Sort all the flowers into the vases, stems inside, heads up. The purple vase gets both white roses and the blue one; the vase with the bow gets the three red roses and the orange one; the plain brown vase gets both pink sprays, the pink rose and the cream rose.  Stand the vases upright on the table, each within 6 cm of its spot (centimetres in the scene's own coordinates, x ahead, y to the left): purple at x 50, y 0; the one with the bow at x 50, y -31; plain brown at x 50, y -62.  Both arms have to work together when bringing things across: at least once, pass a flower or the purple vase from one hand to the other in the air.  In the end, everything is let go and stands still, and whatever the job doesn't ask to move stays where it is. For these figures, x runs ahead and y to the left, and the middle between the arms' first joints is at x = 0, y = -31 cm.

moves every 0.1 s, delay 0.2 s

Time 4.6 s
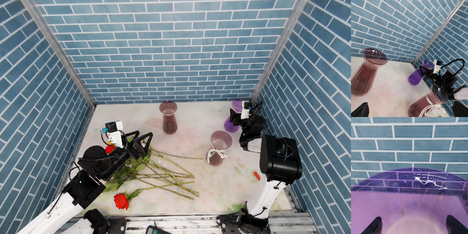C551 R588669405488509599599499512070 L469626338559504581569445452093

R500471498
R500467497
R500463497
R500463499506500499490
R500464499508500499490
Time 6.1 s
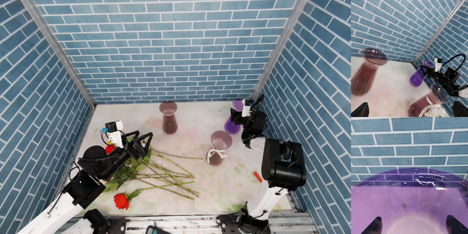C551 R588668404488519598599503511070 L469626338559504581569445452093

R500481504508500498490
R501485503506500498490
R501489502505500498490
R501494501503500499490
hold
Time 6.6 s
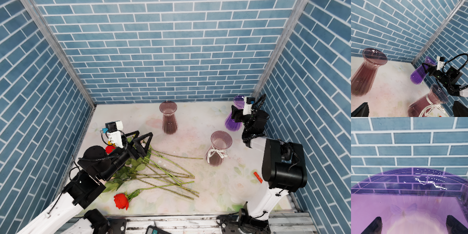C551 R588662405489512599599501511070 L469626338559504581569445452093

hold
R499502500
R499503500
R500503500
R500503500
R500503500
R500503500
R500503500
R500503500
R493500499499498500490 L499500501498500500500
R487497497499496500490 L499500502495500500500
R474491494499492500490 L497501505490499499500
R461485491499489500490 L496498507486499498500
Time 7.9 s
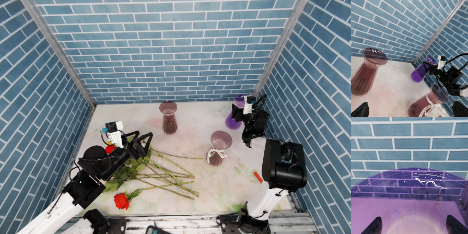C551 R588660405489509599599500511070 L469627338559505581569445453093

R458484490498488500490 L497494507487500497500
R455486488498487500490 L497495505485500497481
R457492487496487500490 L498499504483501497481
R460498488494488500490 L498500504482501497490
R458501487493487500490 L497500504482500497484
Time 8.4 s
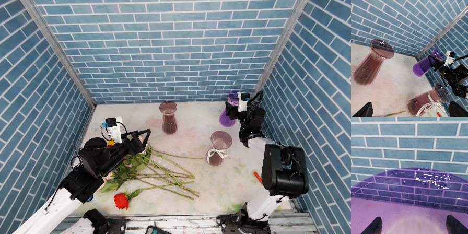C551 R575651403476505597597498524070 L467628341557517580569438464080

R455501486494487500490 L498501503481500497484
R456500487494487500490 L498501503482501497492
R455499486495487499490 L498501502482501497485
R455499486495487499490 L497502502481500497485
R457500486496488499490 L498501501481501497491
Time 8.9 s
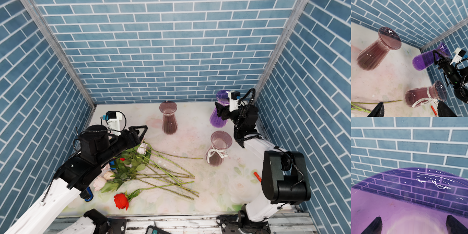C551 R559647399461507592592499539070 L466629344557532576568429479056

R456500485496488499490 L499501501481500497495
R456500485497487499490 L499502501481500497495
R458501485497488499490 L499503500481501497500
R458502483498487498490 L499503500481500497500
R457503481498488497490 L500503499480500497500
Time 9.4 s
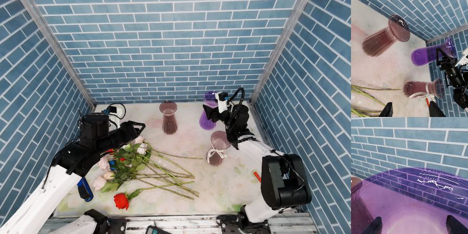C551 R543645395449508585586498552070 L464630346557545569566425495040

R459502480498488497490 L502503499481501497500
R458504478498488496490 L505504499480501497500
R459506477498488496490 L508506499480500498500
R461508477498488495490 L510506498480500498500
R461510475498488493490 L513506497480500498500
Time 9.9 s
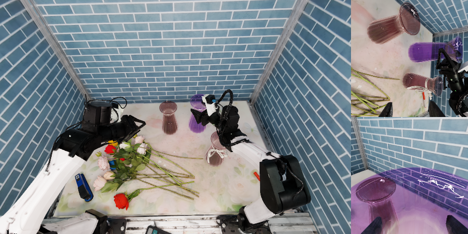C551 R525644387435508575575496566070 L465631349557559557564424514040

R461512474498488492490 L516506497480500498500
R463512474498488491490 L519506496481501498500
R463512473500488489490 L518506494484501498500
R464513473501489487490 L514506493487501498500
R466511474502489486490 L511503493489500498500
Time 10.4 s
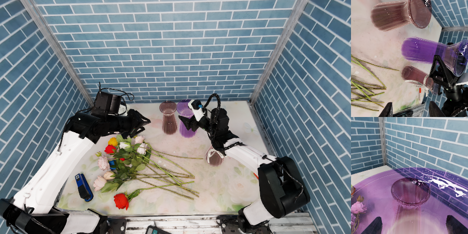C551 R509644378424511564564489576070 L469633351558568545562428530040

R478507482501493489490 L508500494492501498500
R483506486502495490490 L507499494494501499500
R486507488502496490490 L505500494496501499500
R487508489502496489490 L504500494497501499500
R486509488502496490490 L504499495497501499500
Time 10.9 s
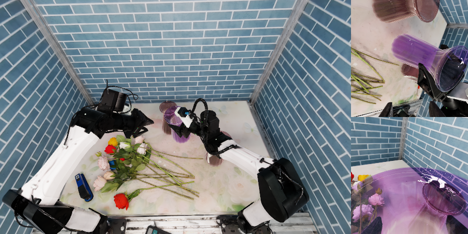C551 R497646370418517554551481584069 L472635351558571540561430536040

R489508490501497491490 L503499496497501499500
R491509491500497492490 L503499496
R495507494500499493490 L502499497
R496506495500499494490 L502500498
R495506495500499493490
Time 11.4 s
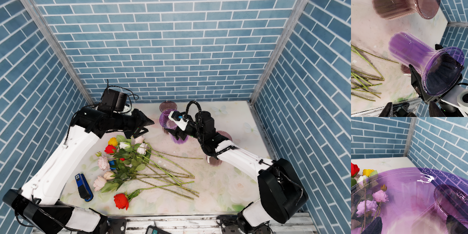C551 R492647366417522551545473585069 L473634350559571538561430537040

R494506494500498493490
R493506493501498493490
R496506494500498494490
R498508496499499495490
R500507498498500496490
